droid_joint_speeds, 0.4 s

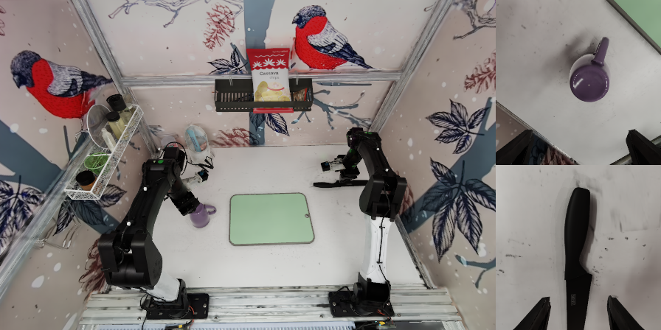R joints -6 140 135 -80 -6 -101, 488 -350 84, 7 8 -99, 99 7 8, 52. L joints -2 88 82 -73 0 48, 308 297 182, 17 -1 -99, -75 -65 -12, 87. Camera -119 58 895, 64 1 -77, -1 -100 -2

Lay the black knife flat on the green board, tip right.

[0.00, 0.00, 0.00, 0.00, 0.00, 0.00, 0.41, 0.00, 0.00, 0.00, 0.00, 0.00, -0.02, 0.00]
